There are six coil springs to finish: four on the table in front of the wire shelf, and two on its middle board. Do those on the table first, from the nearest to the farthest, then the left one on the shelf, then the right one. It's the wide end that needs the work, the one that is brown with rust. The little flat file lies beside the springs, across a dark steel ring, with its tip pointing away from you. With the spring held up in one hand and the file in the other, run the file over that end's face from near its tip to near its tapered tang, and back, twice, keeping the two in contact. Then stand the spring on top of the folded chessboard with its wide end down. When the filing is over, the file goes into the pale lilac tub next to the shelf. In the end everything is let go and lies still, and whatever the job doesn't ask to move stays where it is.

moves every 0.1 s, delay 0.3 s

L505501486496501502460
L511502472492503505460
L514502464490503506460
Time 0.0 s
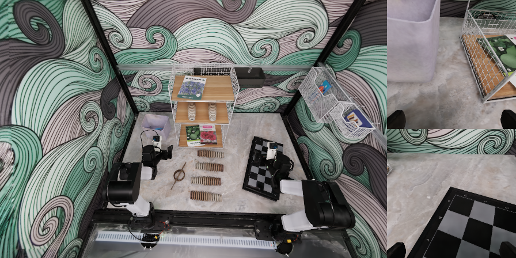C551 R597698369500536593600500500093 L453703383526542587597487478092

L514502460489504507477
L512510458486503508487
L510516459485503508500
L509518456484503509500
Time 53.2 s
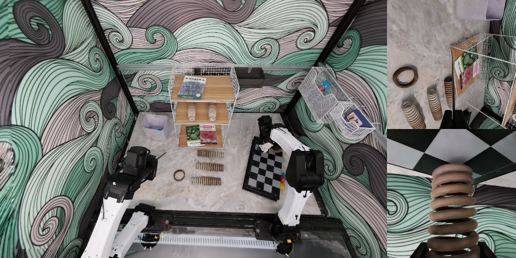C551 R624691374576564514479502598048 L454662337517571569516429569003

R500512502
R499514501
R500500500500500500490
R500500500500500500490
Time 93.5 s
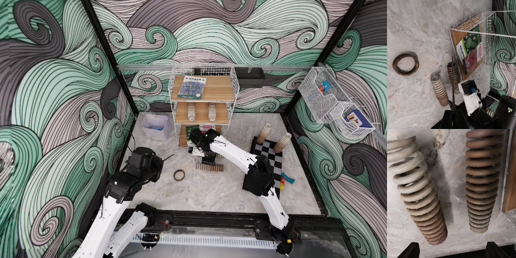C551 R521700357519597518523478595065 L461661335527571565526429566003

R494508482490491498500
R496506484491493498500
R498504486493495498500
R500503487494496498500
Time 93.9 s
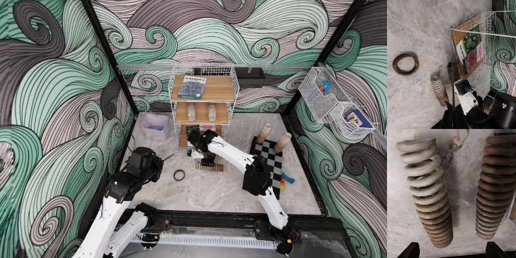C551 R520702354519597513517483597065 L461661335527571565526429566003

R500502487494496498500
R500502487494496498500
R500502488494497498500
R500502490495497499500
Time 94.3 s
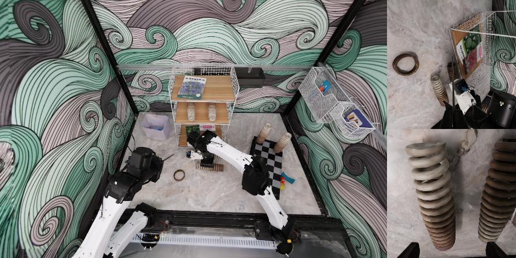C551 R519703354519597512515485598065 L461661335527571565526429566003

R500501493497498499500
R501501496
R501500498
hold
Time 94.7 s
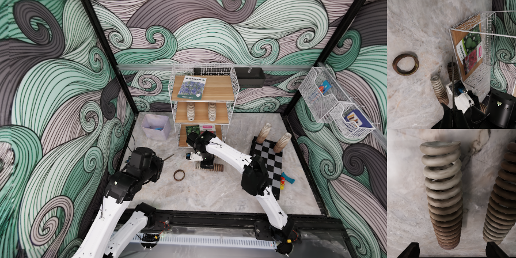C551 R519703351520598508512489599065 L461661335527571565526429566003

hold
hold
hold
hold
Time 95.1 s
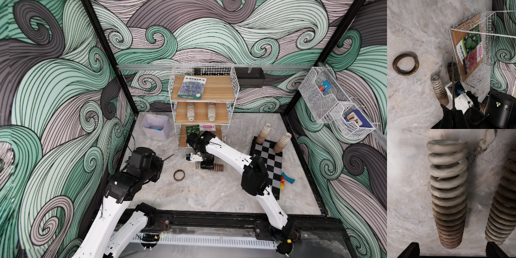C551 R519703351520598507511490599065 L461661335527571565526429566003

R499513500500499500500
R498523500
R497526500500498500500
R495523504502498502500
R495520507503498503500
R496519507502499502500
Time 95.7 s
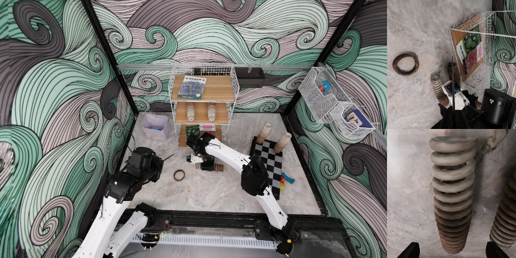C551 R520707349522597506510492599065 L461661335527571565526429566003

R496512507502499502500
R496510507503500502500
R498511506
R500513504
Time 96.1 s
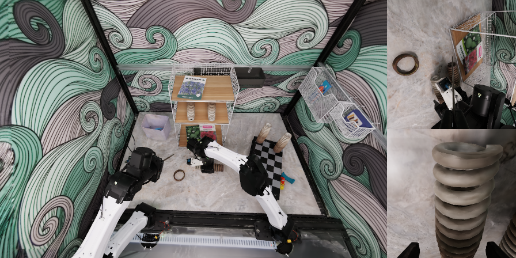C551 R519713349522597506509492599065 L461661335527571565526429566003

R500512505
R500513505
R500511506
R500509505
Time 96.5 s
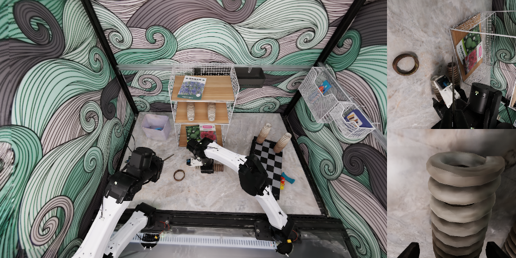C551 R519715350521598507509491599065 L461661335527571565526429566003

R500507505
R501506504
R501505504
R502505504
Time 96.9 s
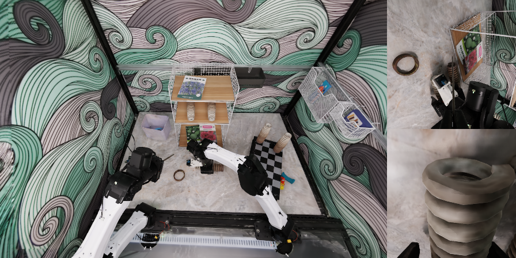C551 R519717350520598507509491599065 L461661335527571565526429566003

R502504504
R502504503
R502503503
R501501502
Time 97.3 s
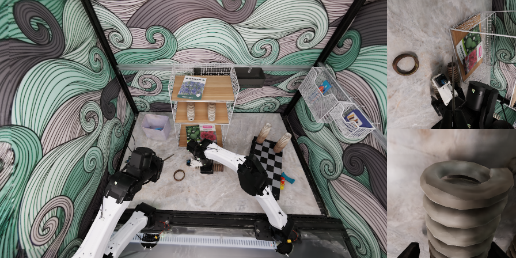C551 R518717350520598508509490599065 L461661335527571565526429566003

hold
hold
hold
R500499501500500500460
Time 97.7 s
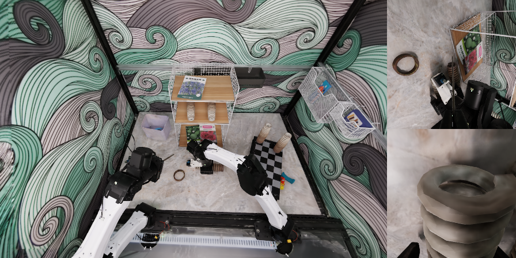C551 R518719350520598508508490599065 L461661335527571565526429566003

R500499501500500500460
R501499500500500500475
R500500499499500500475
R500500499499500500475
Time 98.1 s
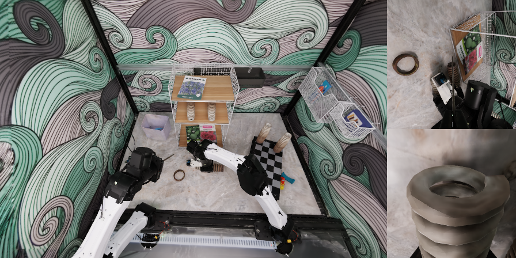C551 R518719351520598509508489599047 L461661335527571565526429566003

R500485500501502503490
R500469500503505506490
R500464500503506507490
R502452501506510513490
R503441502510514518490
R503433502515516523490
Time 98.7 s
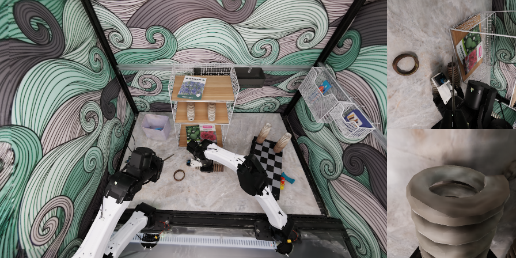C551 R518718351520598508509490599047 L461661335527571565526429566003

R500430507518517527490
R497433508520517529490
R496438510520518529490
R495440510520518529490
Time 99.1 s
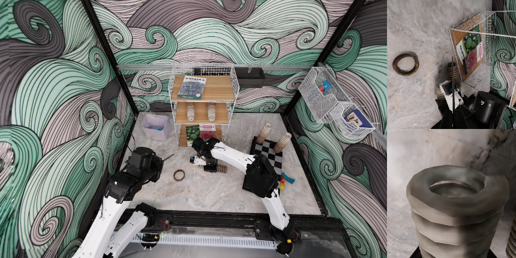C551 R523711348511599509521489597047 L461661335527571565526429566003

R494438511520517530490
R494434512521517532490
R494430512522517533490
R494428513523517533490
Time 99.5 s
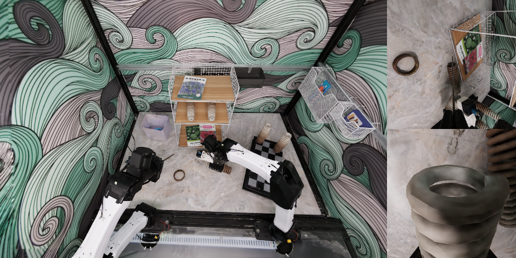C551 R527700347496598520539483591047 L461661335527571565526429566003

R494426514523516534490
R494426515523516534490 L515501499504506497498
R495426515524516535490 L529501498509512493498
R496424515524516535490 L542502498512516490498
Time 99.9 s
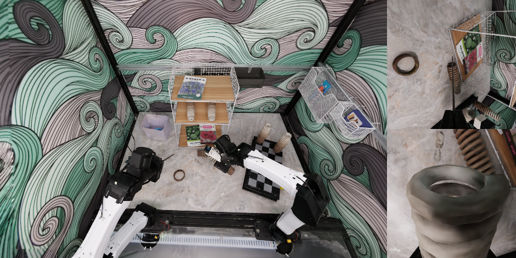C551 R531690345481593533556482581047 L461661335527571565526429566003

R496422515525516536490 L546501500513517487498
R496419516526515537490 L548495502515517486498
R492428517523511531490 L535494505511511489498
R494426517524511531490 L536491503512512488498
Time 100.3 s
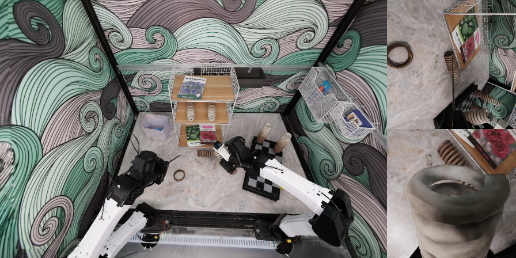C551 R534680344471584546570486570047 L469663333538565565530424558003

R491434517522508526490 L525489503510508490498
R496429514523510529490 L532493501511511489498
R499421513525511532490 L540492498512513488498
R498423514525510529490 L533492498510511489498
